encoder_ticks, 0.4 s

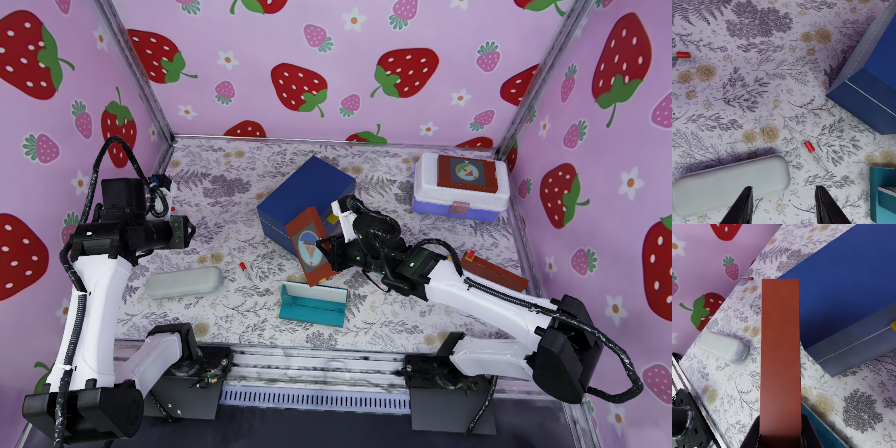R joints 53 65 44 -9 -4 30, 219 -7 215, 48 72 -50, 55 -69 -46, 20. L joints 9 50 59 -62 11 3, 227 305 233, 60 -11 -80, -1 -99 13, 37. Camera -194 -42 911, 56 1 -83, 4 -100 1
2647,2791,2549,1944,2006,2390,20,2147,2618,2714,1341,2172,2077,37

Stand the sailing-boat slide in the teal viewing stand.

2655,2791,2662,1757,1925,2174,0,2147,2618,2714,1341,2172,2077,38
